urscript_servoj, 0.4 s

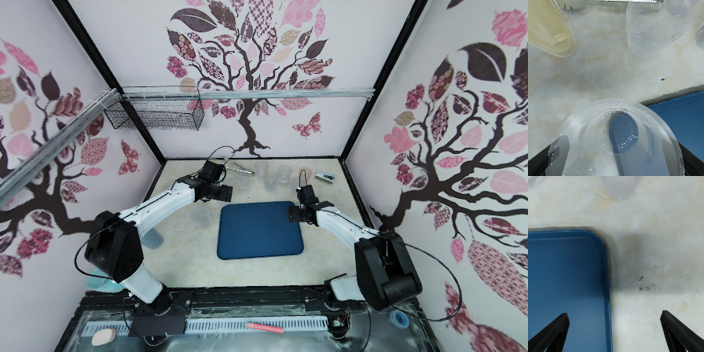R joints 16 84 45 -26 7 14, 317 -239 67, 44 -1 -90, -1 -100 0, 89. L joints -28 101 77 -37 -7 -11, 399 128 136, 50 -10 -86, -23 -97 -2, 83. Camera -61 -59 800, 64 -1 -77, -2 -100 0
servoj([0.2763, 1.4590, 0.7892, -0.4555, 0.1261, 0.2427]) # right
rq_move(3) # right
servoj([-0.4894, 1.7600, 1.3480, -0.6380, -0.1137, -0.1978]) # left
rq_move(21) # left

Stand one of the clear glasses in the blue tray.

servoj([0.2080, 1.5217, 1.0320, -0.5896, 0.0715, 0.1266]) # right
rq_move(0) # right
servoj([-0.5778, 1.7433, 1.3876, -0.6353, -0.0527, -0.0906]) # left
rq_move(89) # left
